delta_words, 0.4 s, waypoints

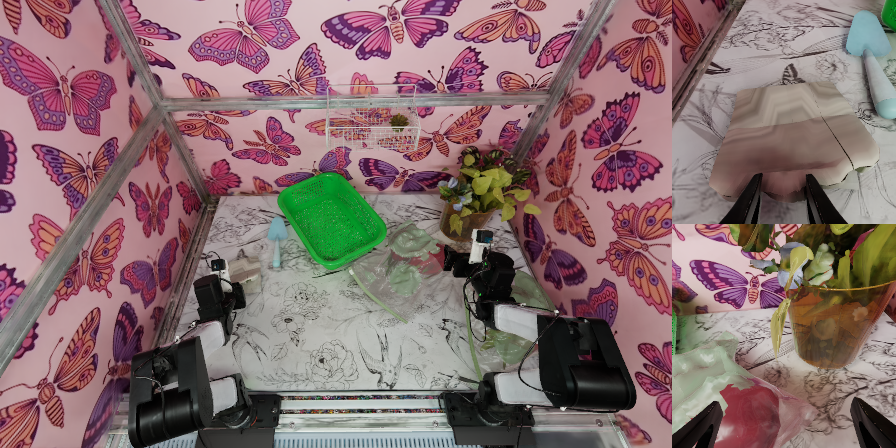R 357 753 510, -4 31 95, 100 8 2, 91. L -328 827 433, -14 61 78, 98 -1 18, 30. Camera 891, -1 78 63, 100 2 0

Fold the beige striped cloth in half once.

R right 0 L right 3 near 3 cw 1 close 3
